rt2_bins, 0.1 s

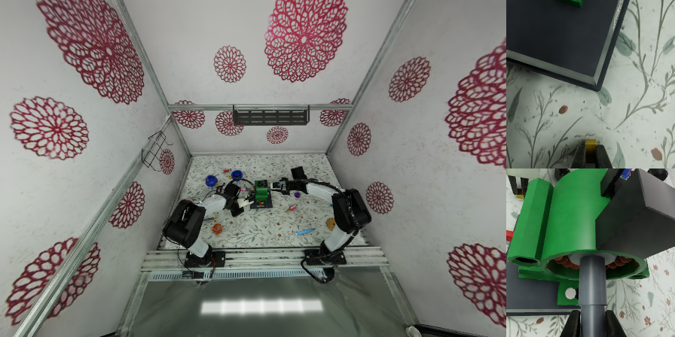R 356 -71 107, 24 78 -58, 91 4 42, 18. L 257 128 18, 15 -40 -91, -94 -33 -1, 8. Camera -137 65 878, 65 -1 -76, -2 -100 0

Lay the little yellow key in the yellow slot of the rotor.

0 128 128 128 128 128 128 255 128 128 128 128 128 128 255
